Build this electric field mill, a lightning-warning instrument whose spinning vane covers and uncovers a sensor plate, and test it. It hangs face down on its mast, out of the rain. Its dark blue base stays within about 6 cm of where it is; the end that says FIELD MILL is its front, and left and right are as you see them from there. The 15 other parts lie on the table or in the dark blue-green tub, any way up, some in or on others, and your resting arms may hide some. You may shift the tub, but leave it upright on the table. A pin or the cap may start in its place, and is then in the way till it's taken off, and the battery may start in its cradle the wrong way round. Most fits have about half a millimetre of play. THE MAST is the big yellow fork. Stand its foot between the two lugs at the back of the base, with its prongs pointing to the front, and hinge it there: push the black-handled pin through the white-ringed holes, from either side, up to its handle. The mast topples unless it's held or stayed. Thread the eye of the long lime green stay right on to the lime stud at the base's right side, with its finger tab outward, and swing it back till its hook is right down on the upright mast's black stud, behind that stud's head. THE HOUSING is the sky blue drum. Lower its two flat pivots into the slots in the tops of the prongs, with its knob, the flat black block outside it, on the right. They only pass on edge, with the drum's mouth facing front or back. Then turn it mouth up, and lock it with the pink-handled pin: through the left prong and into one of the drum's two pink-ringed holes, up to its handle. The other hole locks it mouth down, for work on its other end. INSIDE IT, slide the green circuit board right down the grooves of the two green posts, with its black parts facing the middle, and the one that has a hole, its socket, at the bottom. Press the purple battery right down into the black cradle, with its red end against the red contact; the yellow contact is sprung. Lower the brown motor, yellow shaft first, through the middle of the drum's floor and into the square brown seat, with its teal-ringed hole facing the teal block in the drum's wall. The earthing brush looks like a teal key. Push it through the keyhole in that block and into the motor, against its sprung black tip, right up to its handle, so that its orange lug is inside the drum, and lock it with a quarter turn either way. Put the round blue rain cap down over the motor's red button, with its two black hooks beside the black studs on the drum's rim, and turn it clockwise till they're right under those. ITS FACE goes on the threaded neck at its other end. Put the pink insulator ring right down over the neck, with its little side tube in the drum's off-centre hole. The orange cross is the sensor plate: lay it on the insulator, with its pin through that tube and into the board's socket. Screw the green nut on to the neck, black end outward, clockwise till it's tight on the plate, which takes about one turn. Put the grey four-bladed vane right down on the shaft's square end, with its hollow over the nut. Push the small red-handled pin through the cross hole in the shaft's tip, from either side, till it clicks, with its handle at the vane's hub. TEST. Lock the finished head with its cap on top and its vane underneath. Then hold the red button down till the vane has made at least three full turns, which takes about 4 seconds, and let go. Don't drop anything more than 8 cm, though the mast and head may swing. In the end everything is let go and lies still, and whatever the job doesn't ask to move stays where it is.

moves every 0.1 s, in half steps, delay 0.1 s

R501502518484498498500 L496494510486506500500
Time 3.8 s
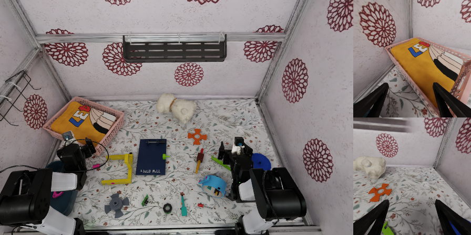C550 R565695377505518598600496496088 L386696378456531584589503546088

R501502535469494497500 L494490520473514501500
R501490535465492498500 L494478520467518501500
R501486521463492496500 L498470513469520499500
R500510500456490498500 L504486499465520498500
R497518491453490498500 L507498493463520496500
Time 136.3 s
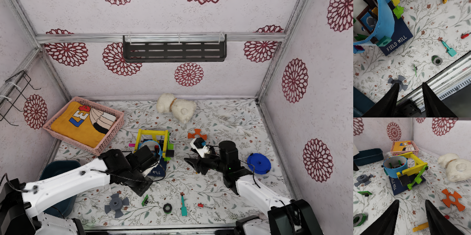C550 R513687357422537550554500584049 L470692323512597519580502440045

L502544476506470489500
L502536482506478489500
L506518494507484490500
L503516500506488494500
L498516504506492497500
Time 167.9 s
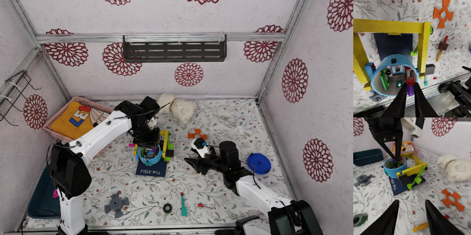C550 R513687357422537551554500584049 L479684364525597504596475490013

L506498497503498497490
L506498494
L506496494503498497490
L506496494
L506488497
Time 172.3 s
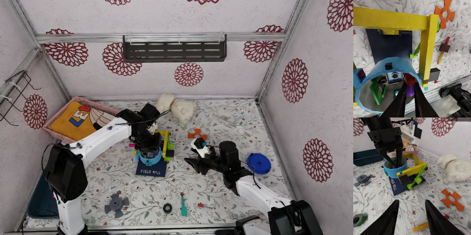C550 R513687357422537551554500584049 L480690363528596507596472491013

L497512500
L497512500
L496512498497500506490
L492512497496500507490
L492518497496500507490
L490524496494500508490
L490522496496500507490
L490522496496500507490
L492522497496500507490
L493518498496500507490
L493516498496500507490
L493514498496500507490
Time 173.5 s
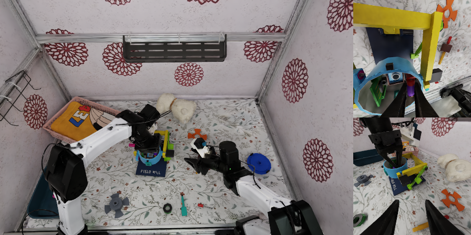C550 R513687357422537551554500584049 L480691363527596507596473491013

L493514498497500506490
L494512500
L496512501
L497508500497500503490
L499500499500500500490
L500500500500500500514
L500500500500500500508
L499502499500500500506
L502494496
L503488497
L503486497
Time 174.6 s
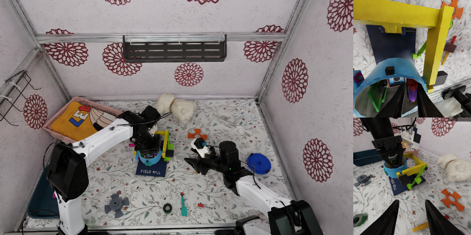C550 R513687357422537551554500584049 L479693363525597506597475492021

L504486499
L503486497
L501486499
L501486499
L501488499
L501488499
L501492499
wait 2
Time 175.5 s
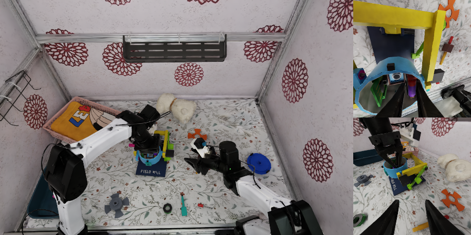C550 R513687357422537551554500584049 L479691363527596507596474491021

hold
L496492501
L491484503
L489472503
L491458503
L487462504501498501479
L483474502503498506479
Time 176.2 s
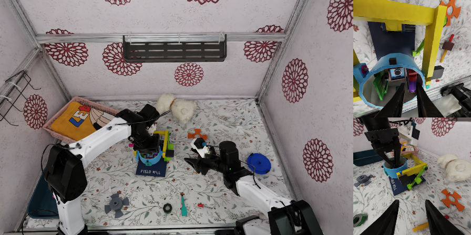C550 R513687357422537551554500584049 L478689362526596506596475492007

L486488503504504518493
L493494504508510531500
L503494511511512531500
L508510511508512528500
L504524510502510526500
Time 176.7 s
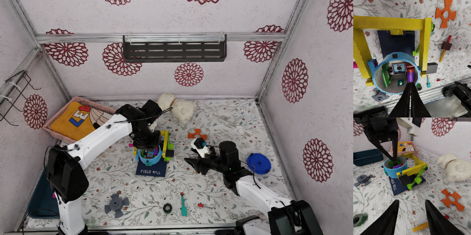C550 R513687357422537551554500584049 L480683362518598510598483487000

L501524513502508526500
L503518514502506520500
L501516513503506514500
L496518510500504511500
L496518510501502510500
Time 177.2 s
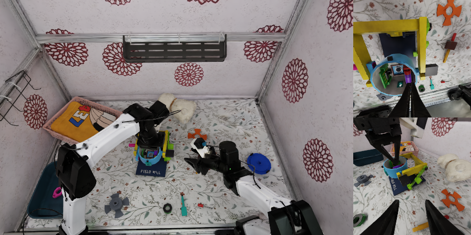C550 R513687357422537551554500584049 L480684362511599510598491484000

L497518511500502508500
L497518511500502508500
L500516508500502506500
L498508504
hold
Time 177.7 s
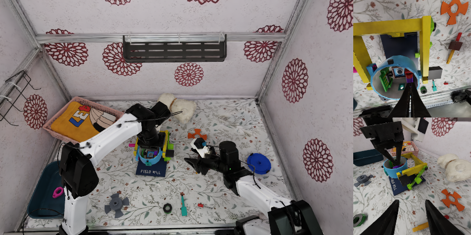C550 R513687357422537551554500584049 L480687363508599510598494483000

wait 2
L501502501
L501506501
L501510501
L503514500
L497526494496500504500
L493536490493500507500
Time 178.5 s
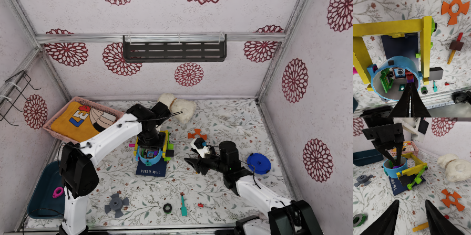C550 R513687357422537551554500584049 L480687363507599510598494483000

L489542486490500510500
L488548484487500510500
L488546484487498510500
L486548483486498511500
L485548484486498511500
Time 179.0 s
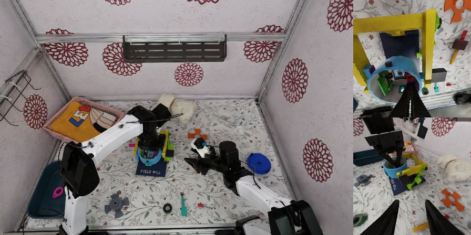C550 R513687357422537551554500584049 L480689363506599509598495483000

L485548484486498511500
L485548484486498511500
L485546484486498511500
L485548484486498511500
L485548484486498511500
L490532490490498507500
L496514496497498503500
L497502497499498501500
L497490497500498500500
L499480501501498499500
L501472504503498497500
L503476503
L500488500
L497500497
L497500497
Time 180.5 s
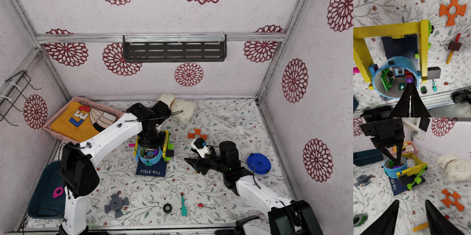C550 R513687357422537551554500584049 L480686364507599511598495483000

hold
hold
R503510509490510498522 L501480499500500500500
R504520516482518498522 L504460502501502499500
R509532524472530497512 L493454515503508486540
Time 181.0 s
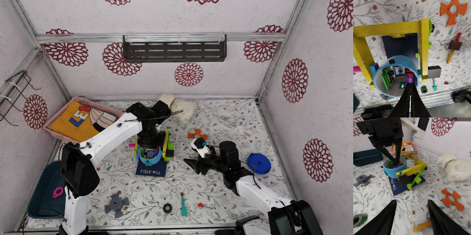C550 R514687358424538552557501582071 L481683364508599511598494483000

R509536530466536496500 L477464525502516476540
R515538533465542495500 L454484527502522468531
R519538534465546495500 L443482536509526458506
R523542533465550492500 L448474533522532451500
R526544530465552492500 L461466532532538447500
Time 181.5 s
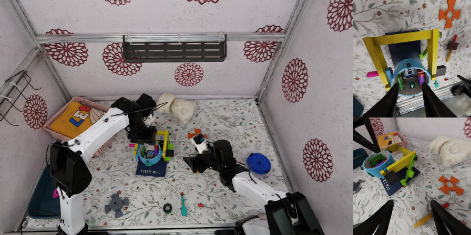C550 R516694362437552559574514566071 L469683369522597509595481477044

R531542529468556492500 L468468528539540448500
R535542528469558491500 L468468528543540450500
R535538525473558490500 L467470521548538454500
R533536523476556490500 L463468516550536457500
R536534521480556488500 L463468508553534460500
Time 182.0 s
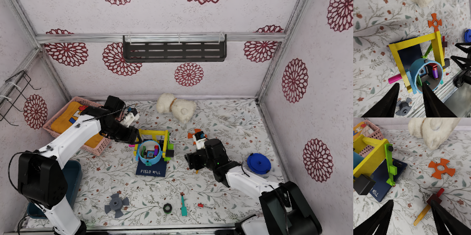C550 R520702366459565564590519539071 L455683371546587519584465458044

R539532518483556488500 L465466504556532463500
R539528515486558486500 L466468496559530466500
R541524514489558486500 L468468492560530470500
R541518514493558484500 L468468487564530474500
R544516511498558483500 L469468485564528477500
